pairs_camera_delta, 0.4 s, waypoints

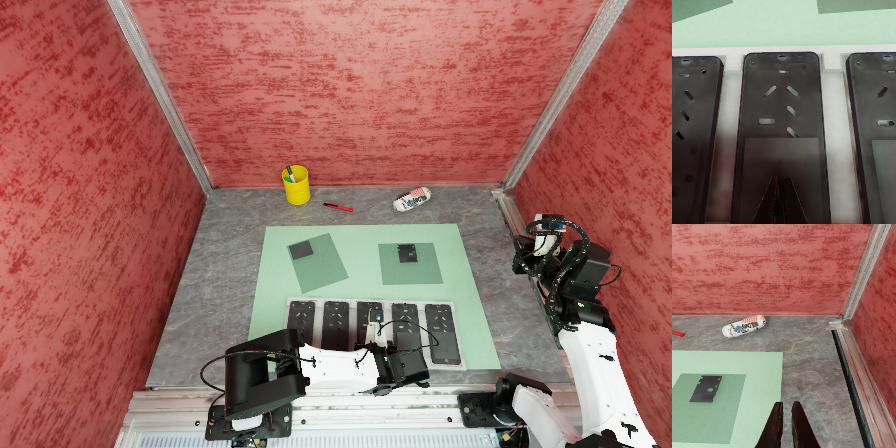R 448 40 756, -3 -52 85, 100 -3 2, 4. L 94 314 820, 2 -4 100, 100 4 -1, 5. Camera 883, -2 -61 -79

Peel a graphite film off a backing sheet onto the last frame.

R: position x=-51 y=+6 z=+21 rotation rx=-1.6 ry=-2.4 rz=-4.5 grip=-1 | L: position x=-9 y=-43 z=-38 rotation rx=-1.0 ry=+1.0 rz=-1.8 grip=+72
